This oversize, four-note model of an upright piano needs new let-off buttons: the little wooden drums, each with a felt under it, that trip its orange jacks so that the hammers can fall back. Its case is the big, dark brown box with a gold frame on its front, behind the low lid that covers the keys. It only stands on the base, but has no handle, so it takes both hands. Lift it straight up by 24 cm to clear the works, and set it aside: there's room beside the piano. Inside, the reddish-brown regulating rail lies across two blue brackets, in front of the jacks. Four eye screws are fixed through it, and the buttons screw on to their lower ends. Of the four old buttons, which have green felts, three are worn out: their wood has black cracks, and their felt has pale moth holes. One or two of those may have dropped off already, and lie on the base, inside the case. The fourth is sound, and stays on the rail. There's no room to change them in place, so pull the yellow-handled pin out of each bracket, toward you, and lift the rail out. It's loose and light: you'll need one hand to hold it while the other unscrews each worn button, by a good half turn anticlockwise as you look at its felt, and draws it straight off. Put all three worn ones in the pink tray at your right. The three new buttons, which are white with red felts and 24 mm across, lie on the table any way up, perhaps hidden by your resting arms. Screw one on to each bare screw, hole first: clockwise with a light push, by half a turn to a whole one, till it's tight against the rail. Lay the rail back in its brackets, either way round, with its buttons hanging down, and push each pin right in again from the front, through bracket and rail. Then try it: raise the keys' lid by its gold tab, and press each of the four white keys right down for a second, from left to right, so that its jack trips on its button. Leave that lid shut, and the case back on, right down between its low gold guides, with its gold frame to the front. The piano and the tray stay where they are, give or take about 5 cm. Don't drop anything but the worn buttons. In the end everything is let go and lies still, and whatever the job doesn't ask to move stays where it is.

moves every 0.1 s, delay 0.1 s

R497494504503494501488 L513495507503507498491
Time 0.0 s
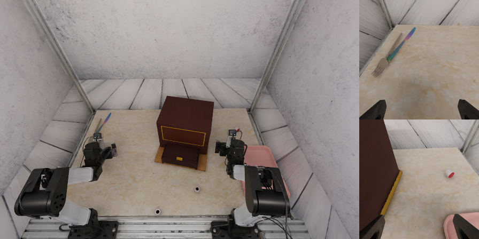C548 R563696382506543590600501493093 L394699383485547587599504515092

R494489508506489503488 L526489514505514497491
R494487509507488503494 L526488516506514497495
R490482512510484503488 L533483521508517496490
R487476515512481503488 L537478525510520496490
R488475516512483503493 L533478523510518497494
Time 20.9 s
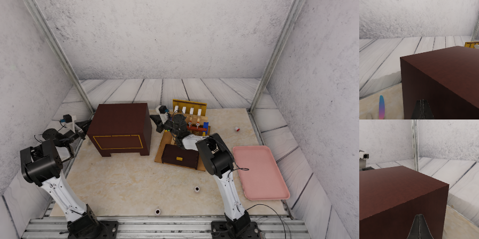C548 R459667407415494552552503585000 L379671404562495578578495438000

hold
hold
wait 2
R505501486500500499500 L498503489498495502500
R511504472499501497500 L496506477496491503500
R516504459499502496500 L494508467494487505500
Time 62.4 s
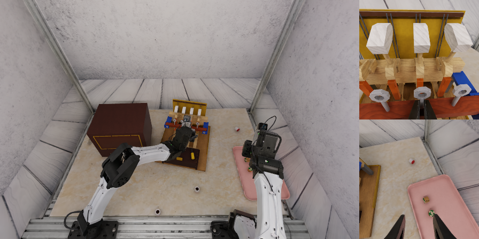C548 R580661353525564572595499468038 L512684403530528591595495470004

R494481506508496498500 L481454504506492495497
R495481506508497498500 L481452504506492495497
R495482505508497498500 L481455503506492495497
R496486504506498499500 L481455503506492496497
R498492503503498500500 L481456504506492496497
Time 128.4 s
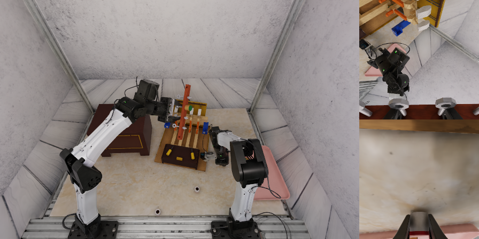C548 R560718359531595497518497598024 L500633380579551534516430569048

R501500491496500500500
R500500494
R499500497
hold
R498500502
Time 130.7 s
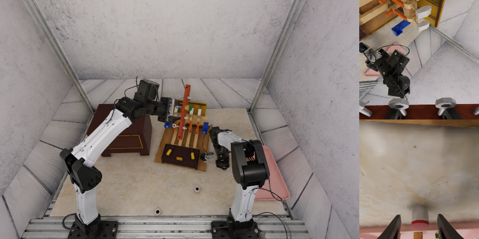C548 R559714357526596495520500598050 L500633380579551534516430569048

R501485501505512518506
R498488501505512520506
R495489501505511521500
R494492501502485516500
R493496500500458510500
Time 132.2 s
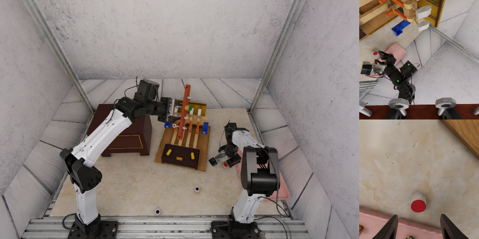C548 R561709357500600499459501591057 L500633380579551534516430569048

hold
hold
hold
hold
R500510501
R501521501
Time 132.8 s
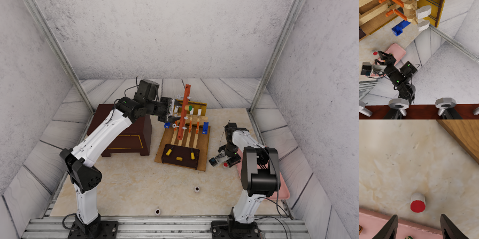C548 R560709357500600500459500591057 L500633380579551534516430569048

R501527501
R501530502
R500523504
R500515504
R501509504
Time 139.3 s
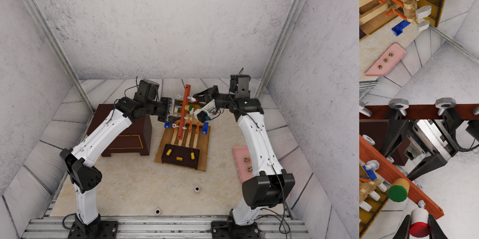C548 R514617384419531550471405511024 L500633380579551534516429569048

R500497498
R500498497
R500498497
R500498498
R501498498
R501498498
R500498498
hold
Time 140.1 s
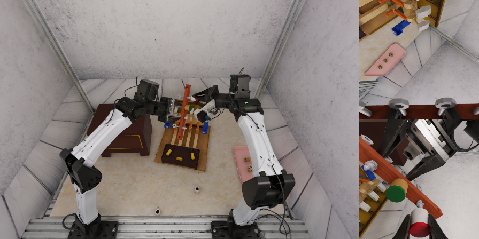C548 R514616383419530550471405510024 L500633380579551534516429569048

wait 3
R498502501500499499500
R497502502501499499500
R497502503
R498502503
R500502504
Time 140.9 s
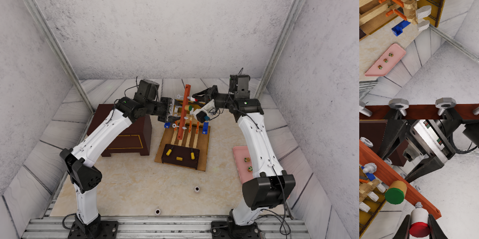C548 R513616383419530550471405510024 L500633380579551534516429569048

R500502504
R500502504
R500502504
R500501503
R500501503
R500501503
R500501503
R500501503
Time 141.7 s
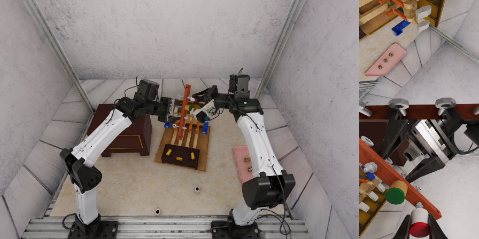C548 R513616383419531550470405510024 L500633380579551534516429569048

hold
hold
R500498500
hold
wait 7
R498501501501500499500
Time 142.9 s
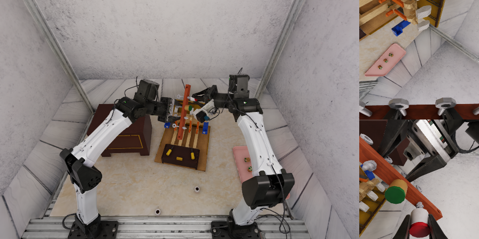C548 R513616384419531550470405509024 L500633380579551534516429569048

R495501503
R492503504502500499500
R490503505
R493504505501500499500
R493506506500500499500
R492506505501499499500
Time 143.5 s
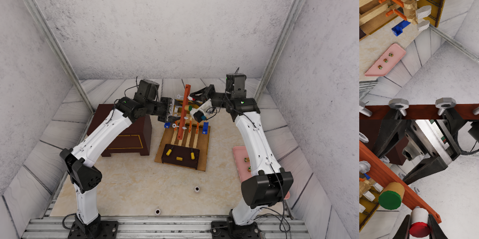C548 R511616385419531551468405507024 L500633380579551534516430569048

R491506505
R493506504 L502500498
R494506503 L502500498
R496506501 L502499497
R496506501 L503500497
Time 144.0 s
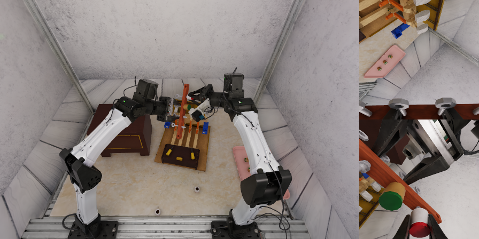C548 R510617386420530551468405505024 L499633382578551535515429569048

R496506501 L503500497
R496505501493501503500 L502499497
R496506501487503506500 L502499497
R496505500482505510500 L502499497
R497504500479506511500 L503499497
R497504500478507512500 L503499497
R496504499477507513500 L503498497
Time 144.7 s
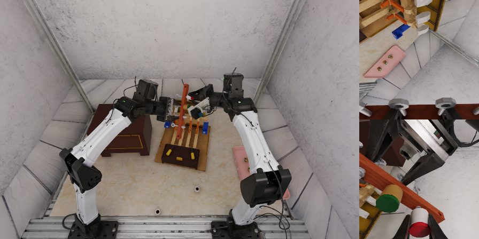C548 R510617387420530552478405521024 L499633382578552535515430570048

R496504499476507513500 L503499497
R496504499476506514500 L503499497
R496504499476506514500 L503499497
R496504499476506514500 L502499498
R496504498476506514500 L502498498
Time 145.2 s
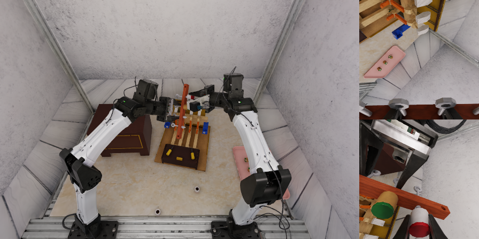C548 R510617387420531552495411545024 L499634382578552535515430570048

R496504498476506514500 L502498497
R495504498476506514500 L502498498
R495504498476506514500 L502498498
R495504498476506514500 L502498498
R495504498477506514500 L502498498
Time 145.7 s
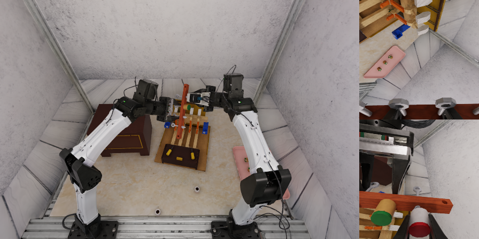C548 R510617387421531553514425565024 L499634382578552535515430570048

R495504498477506514500 L502498498
R495504498477506514500 L502498498
R495504498477505514500 L502498498
R495504497477505514500 L502498498
R494504497476505514500 L502498498
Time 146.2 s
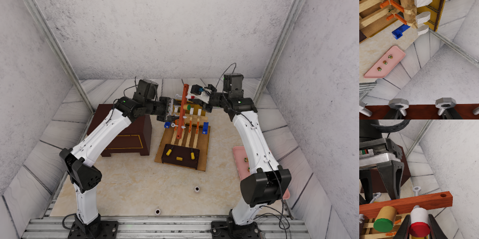C548 R510617387421531553531446578024 L499634382578552535515430570048

R494504497476505514500 L502498498
R494504497476505515500 L502499498
R494504497476505515500 L501499498
R494504497476505515500 L501499498
R494504497477505514500 L501499498
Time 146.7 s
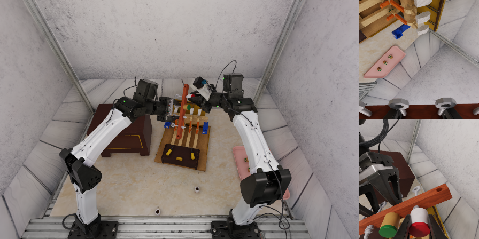C548 R510617388421531553546472584024 L499634382578552535515430570048

R494504497477505514500 L501499498
R494504497477505514500 L501499498
R494504497477505514500 L501499498
R494504497477505515500 L501499498
R493504497477505515500 L501499498
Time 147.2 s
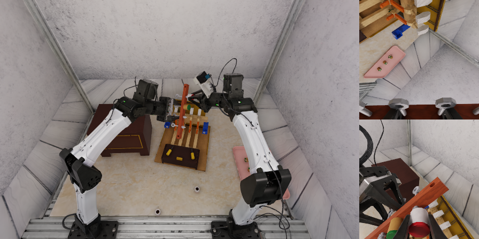C548 R510617388421531553557501582024 L499634382578552535515430570048

R493504497477505515500 L501499499
R493503497477505514500 L501499498
R493503497478505514500 L501499498
R493503497478505514500 L501499498
R493503497478505514500 L501499498
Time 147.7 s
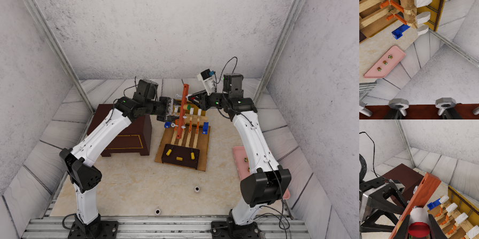C548 R510618388421531553561530573024 L499633382578552535515430570048

R493503497478505514500 L501499498
R493503497478505514500 L501500498
R493503497478505514500
R493503497478505514500 L501499498
R493503497478505514500
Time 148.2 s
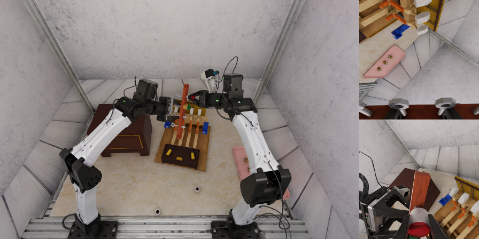C548 R510618387421531553560557557024 L499633382578552535515430570048

R494503498479506513500
R496504499479506513500
R496504499479506513500
R496504499479506513500
R496504499478507513500
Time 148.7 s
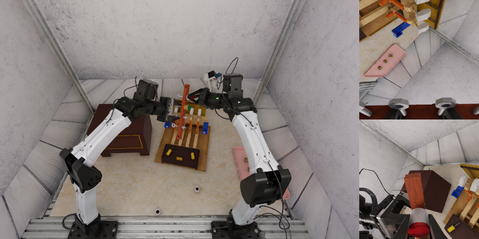C548 R510618387421531552553577535024 L499633381579551534516430569048

R495504499478507513500
R495504499479507513500
R496504499479506513500
R495504499479506513500
R495504499479506513500
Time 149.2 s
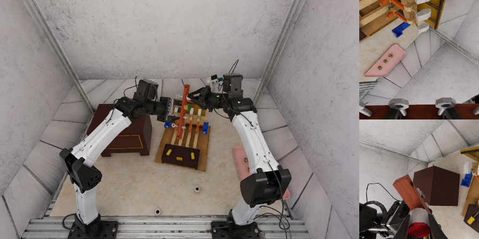C548 R510618387421531552542590510024 L499633381579551534516430569048

R495504499479506513500
R495503499479506513500
R495503499479506513500
R495503499485504509500
R495503499491502506500
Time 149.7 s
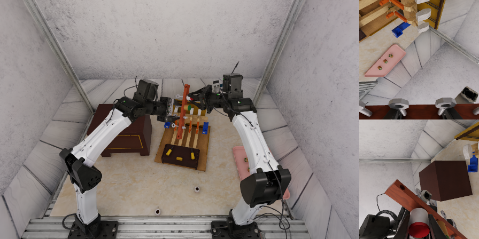C548 R509618387421531552527595484024 L500633381579551534516430569048

R495503499495500503500
R495503499
R495503499
R495503499
R496503499
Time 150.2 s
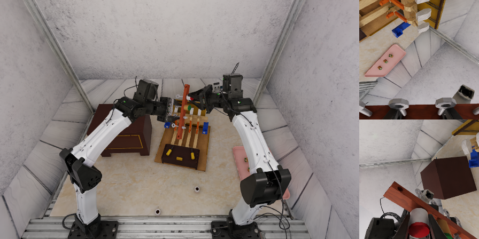C548 R509618387421531552525595480024 L500633381579551534516430569048

R496503499
R496503499
R496502499
R497501499
R497501499 L500498501
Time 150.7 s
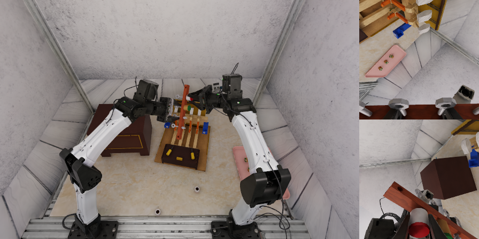C548 R509618387421532552525595480024 L499634381578552534516430570048

R497501499 L500498501
R497501499 L500498501
R498501499 L501498501
R498501499 L501498501
R498501499
R498501499
R498501499 L501498500
R498501499 L501498500
R498501499
R498501498493501504500 L503500503507497495490
R498501498486503507500 L506502506513495492490
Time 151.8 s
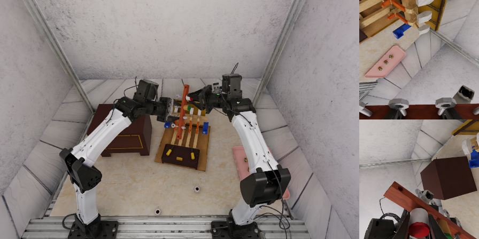C548 R509618387420531552524595480024 L499634381578552535515430569048

R499501499480504510500 L509503509518492488490
R502498500478506512500 L514500513521491487490
R505495501477508513500 L517497516523491485490
R506491500477508514500 L517492516525492484490
R505489499478508514500 L517489515526492484490
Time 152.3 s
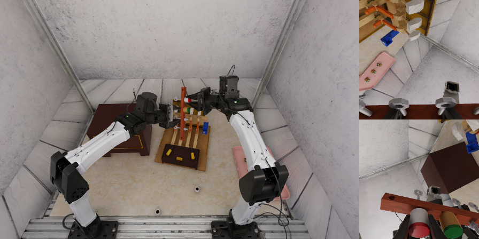C548 R507622387420534549510589455024 L500639384578534552499417555048

R504488498478508514500 L516487515526491483490
R503489497478507514500 L515487514526491484490
R502490497478507514500 L514487514526491484490
R503492497477508514500 L513488515526491484490
R503496498476508513500 L513491516526491484490
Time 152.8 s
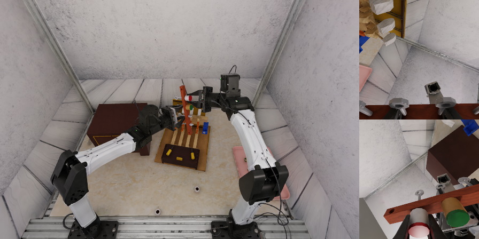C548 R508619388419532549491576436024 L504637388575505566479407531048

R503498497481505510500 L510493511520493488490
R502500496486503506500 L508493510519493490490
R501501495490501504500 L506495508517493491490
R501503495492500502500 L506496508517494491490
R501506495493499501500 L506498508517494491490
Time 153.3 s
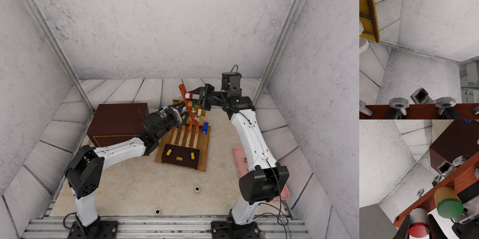C548 R508617388419530551481568429024 L507635393568482571465407510048

R501506495493499501500 L506498507517493491490
R501507495493499500500 L506498507517493491490
R501506496494499500500 L504497506512494494490
R501504496496499500500 L503497504508496497490
R501503496497499500500 L502498502505498499490
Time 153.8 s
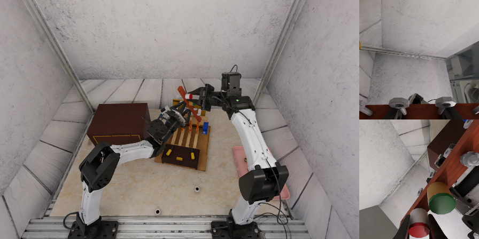C548 R508618388419531549481566427024 L508635395562465571456410494048

R502504497497500500500 L503498502504498500490
R502505498496500500500 L503499502503499500490
R502505498496500500500 L503500502503499500490
R502506498496500500500 L503501502
R502506498496500500500 L503501501
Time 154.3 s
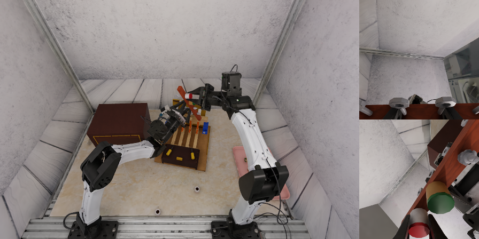C548 R508617388418531549481566427024 L508634395561463570456411491048

R502507498496500500500 L503502501
R502507498496500499500 L503502500
R502507498496500499500 L503502500
R502507498496500499500 L503503500
R502507498496500499500 L503503500
R502508498496500499500 L503503500
R502508498496500499500 L503504500
R502508498496500499527 L503504500
R502508498496500499527 L503504500
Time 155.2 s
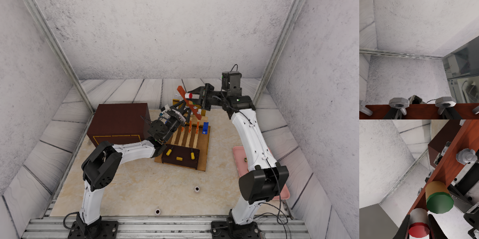C548 R507617387418531548481565426034 L510633394562461569456411489048

R505506499497501499516 L498506504
R513499504501505499500 L483514519494494500490
R514498506502506498500 L480512521495493499490
R512497505502505498500 L481511519495493499490
R510496504503505499500 L486510514495494499490
